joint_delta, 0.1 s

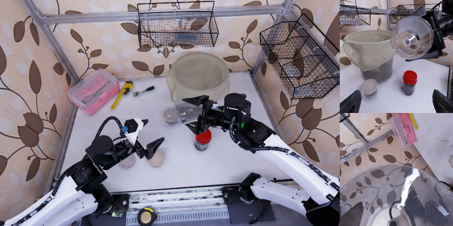R joints 35 57 52 -11 -24 113, 245 -52 322, 49 84 -24, -53 7 -84, 80. L joints -48 36 32 -2 7 -1, 184 72 299, 57 -81 -9, -82 -58 3, 92. Camera -129 20 871, 56 -2 -83, -6 -100 -2

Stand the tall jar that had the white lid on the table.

R506506497525500503459 L471556518660503502501
